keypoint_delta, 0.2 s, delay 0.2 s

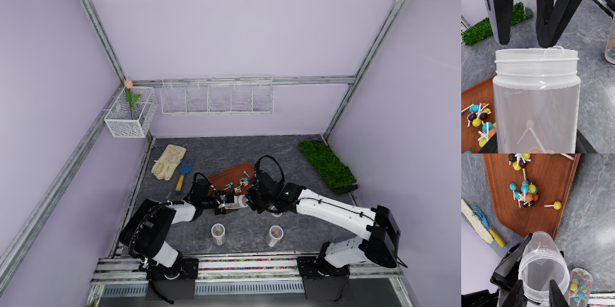R 68 740 362, -47 80 36, 43 57 -70, 25. L 20 812 376, 90 40 17, 5 31 -95, 55. Camera 894, 0 77 64, 100 0 0

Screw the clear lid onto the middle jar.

R513491493499507491512509489 L500500500499496513501505486
